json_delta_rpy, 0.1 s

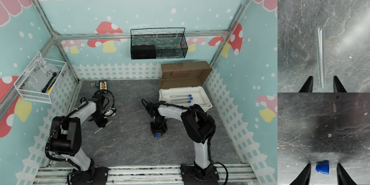R 223 -97 17, -29 -1 -96, 1 -100 1, 39. L 285 271 56, -2 0 -100, -78 -62 1, 34. Camera -108 29 884, 62 0 -78, -1 -100 -1

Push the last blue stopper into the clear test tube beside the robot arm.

{"right": {"position": {"x": 0.0, "y": 0.0, "z": 2.7}, "grip": 0.44}, "left": {"grip": 0.36}}
